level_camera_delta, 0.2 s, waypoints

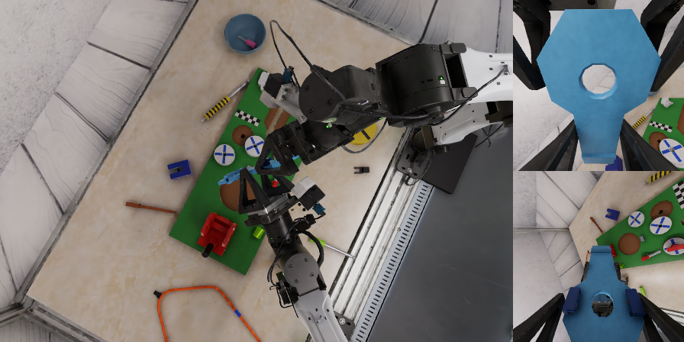R 39 520 90, -61 73 -30, 62 68 40, 93. L -1 572 76, -39 -19 90, 62 67 41, 50. Camera 845, 0 99 13, 100 0 0

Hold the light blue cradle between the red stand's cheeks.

R500505500501501499500 L500500500500500500457
